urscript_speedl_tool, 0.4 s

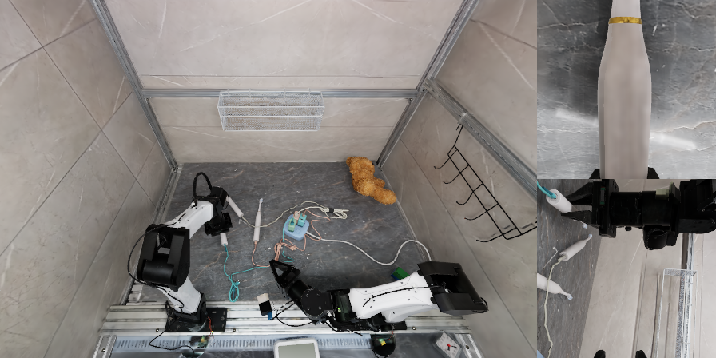R 22 693 238, -65 14 75, -12 -99 8, 17. L -191 839 429, 2 99 11, 95 -6 31, 24. Camera 886, 0 76 65, 100 -1 0

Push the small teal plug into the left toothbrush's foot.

speedl(in_tool([-0.001, -0.004, 0.000, 0.02, 0.00, -0.01]), a=5) # right
rq_move(212) # right
speedl(in_tool([-0.008, -0.002, 0.039, 0.00, 0.01, 0.01]), a=5) # left
rq_move(255) # left
